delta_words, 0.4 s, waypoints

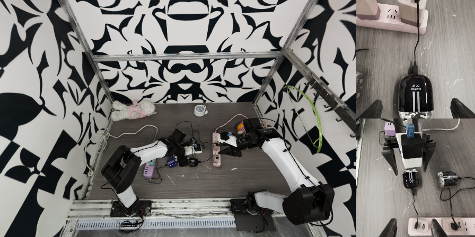R 217 695 356, -74 67 11, 12 -3 99, 39. L 76 824 363, 66 75 0, 2 -2 -100, 76. Camera 901, 0 78 62, 100 0 0

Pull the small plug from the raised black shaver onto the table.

R right 1 up 3 near 11 tipnear 2 ccw 1 tipleft 1 close 1 L left 6 down 6 away 1 tipleft 4 open 1
